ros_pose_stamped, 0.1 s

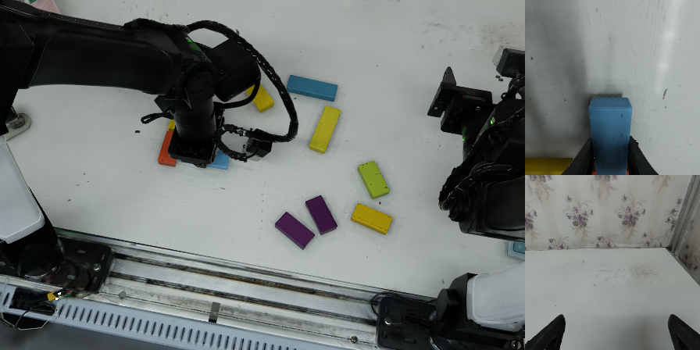R 363 -306 130, 98 -3 -18, -3 -100 0, 91. L 217 106 24, 1 2 -100, -100 1 -1, 27. Camera -131 -61 720, 43 8 -90, 18 -98 0
right_pose: {position: {x: 0.3629, y: -0.3057, z: 0.1304}, orientation: {x: 0.768, y: -0.013, z: 0.640, w: 0.011}}
right_gripper: {position: 0.0912}
left_pose: {position: {x: 0.2170, y: 0.1055, z: 0.0238}, orientation: {x: -0.705, y: 0.709, z: 0.003, w: 0.011}}
left_gripper: {position: 0.0268}

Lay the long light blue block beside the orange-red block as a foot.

right_pose: {position: {x: 0.3629, y: -0.3056, z: 0.1305}, orientation: {x: 0.768, y: -0.013, z: 0.641, w: 0.011}}
left_pose: {position: {x: 0.2193, y: 0.1058, z: 0.0185}, orientation: {x: -0.703, y: 0.711, z: 0.003, w: 0.002}}
left_gripper: {position: 0.0157}
